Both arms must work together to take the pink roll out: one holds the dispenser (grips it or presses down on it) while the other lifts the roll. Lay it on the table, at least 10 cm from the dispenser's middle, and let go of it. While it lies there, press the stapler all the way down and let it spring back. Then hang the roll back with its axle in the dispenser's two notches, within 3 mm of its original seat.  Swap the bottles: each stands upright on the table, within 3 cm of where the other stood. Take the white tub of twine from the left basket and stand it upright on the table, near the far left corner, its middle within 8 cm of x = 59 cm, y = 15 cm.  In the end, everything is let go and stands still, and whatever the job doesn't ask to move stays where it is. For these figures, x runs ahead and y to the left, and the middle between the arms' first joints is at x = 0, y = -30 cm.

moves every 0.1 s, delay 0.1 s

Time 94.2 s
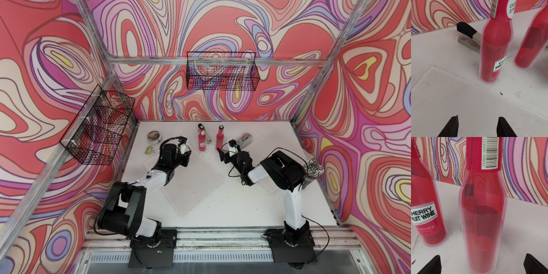C550 R531699392452513587587499549078 L479690379536549579591500459036

R506477482505501503500
R503479491504501503500
R501480495504501502500
R500480498504501502500
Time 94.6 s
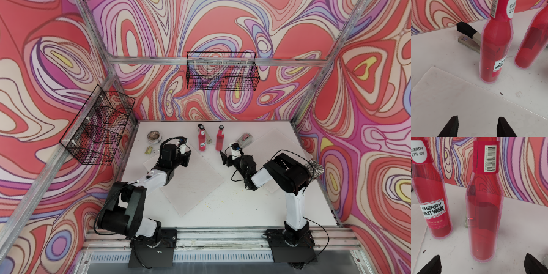C550 R532698389452512587587499549078 L479690379536549579591500459036

R500482499504501502500
R501483499503501502500
R500483499503501502500
R500485498503501502500
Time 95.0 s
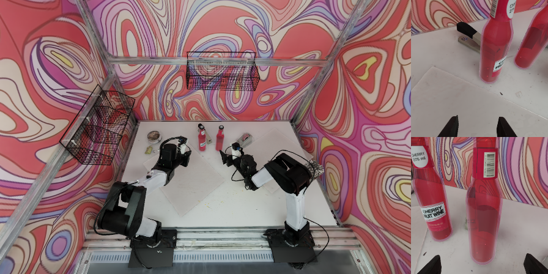C550 R532695389452510587587499548078 L479690379536549579591500459036

R500492499
hold
R501503500
R501502500
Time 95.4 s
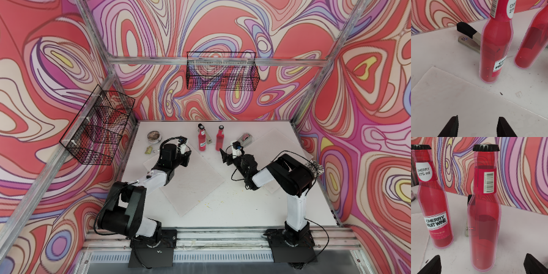C550 R532693389452508588588499548078 L479690379536549579591500459036

R500502500
hold
hold
hold
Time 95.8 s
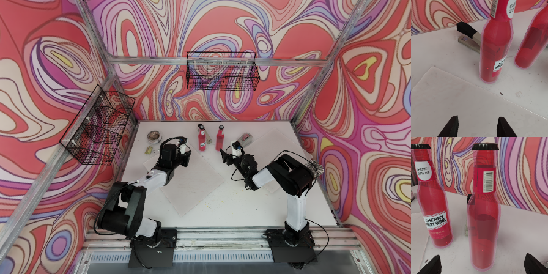C550 R532693389452508588588499548078 L479690379536549579591500459036

hold
hold
hold
hold
